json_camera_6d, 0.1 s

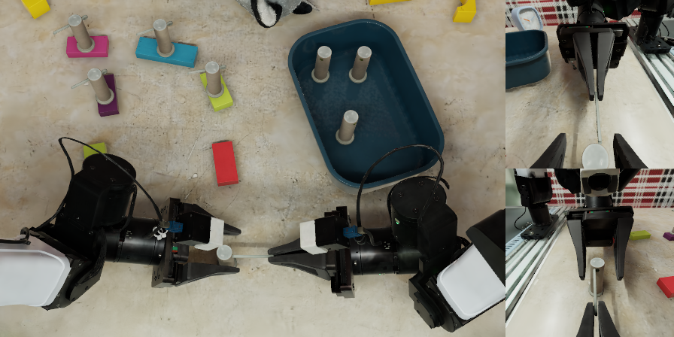R 34 109 804, -98 8 19, 0 -94 35, 3. L -30 103 813, 93 15 32, -4 95 -31, 43. Camera 853, 0 -36 -93
{"right": {"position": [0.034, 0.109, 0.804], "rotation": [-0.205, -0.342, -0.917, -0.003, -0.937, 0.350], "gripper": 0.003}, "left": {"position": [-0.030, 0.103, 0.813], "rotation": [0.352, -0.273, -0.895, -0.044, 0.951, -0.308], "gripper": 0.043}}

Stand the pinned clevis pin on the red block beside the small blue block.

{"right": {"position": [0.033, 0.111, 0.804], "rotation": [-0.212, -0.347, -0.914, 0.006, -0.935, 0.354], "gripper": 0.000}, "left": {"position": [-0.040, 0.120, 0.830], "rotation": [0.417, -0.316, -0.852, -0.029, 0.932, -0.360], "gripper": 0.044}}
